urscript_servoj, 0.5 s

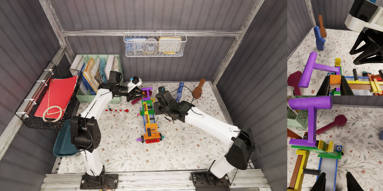R joints 43 94 81 -35 17 27, 358 -32 214, 66 23 -71, 21 -97 -13, 32. L joints -12 108 97 -41 61 49, 411 65 266, 12 -92 -36, -99 -13 0, 15. Camera -107 67 894, 63 -1 -78, -2 -100 0
servoj([0.7562, 1.6455, 1.4170, -0.6074, 0.2971, 0.4777]) # right
rq_move(163) # right
servoj([-0.2066, 1.8817, 1.6960, -0.7149, 1.0643, 0.8477]) # left
rq_move(212) # left

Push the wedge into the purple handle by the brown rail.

servoj([-0.2113, 1.9249, 1.7738, -0.7834, 1.0697, 0.8833]) # left
rq_move(255) # left
